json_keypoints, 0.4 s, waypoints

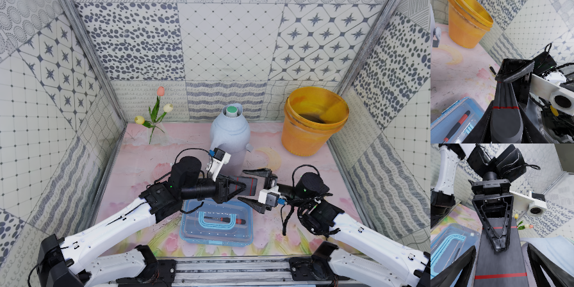R 184 -28 292, 24 97 1, 73 -19 65, 76. L 180 -11 298, 21 -93 -29, -67 -35 66, 26. Camera -133 69 885, 63 -1 -77, -1 -100 0
{"right": {"points": [154.6, -144.0, 290.3, 148.6, -18.4, 260.5, 219.0, -36.8, 322.9]}, "left": {"points": [154.8, 101.2, 332.0, 164.6, -19.0, 312.6, 195.1, -2.9, 282.5]}}

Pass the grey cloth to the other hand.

{"right": {"points": [155.0, -144.0, 289.9, 161.3, -21.8, 271.4, 206.4, -33.4, 311.1]}, "left": {"points": [154.8, 101.6, 332.7, 168.9, -16.3, 308.9, 190.5, -4.9, 287.5]}}
